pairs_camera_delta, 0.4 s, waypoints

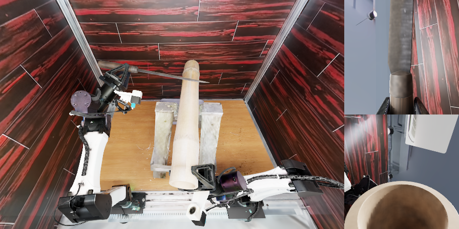R 31 165 402, -67 -50 -54, 73 -36 -58, 76. L -167 -168 518, 58 -81 10, -5 9 99, 25. Camera 878, -1 -63 -78

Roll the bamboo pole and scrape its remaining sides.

R: position x=-2 y=+1 z=+2 rotation rx=-0.3 ry=+0.7 rz=-0.7 grip=-41 | L: position x=-8 y=+108 z=-49 rotation rx=+1.6 ry=+0.4 rz=+1.1 grip=-25
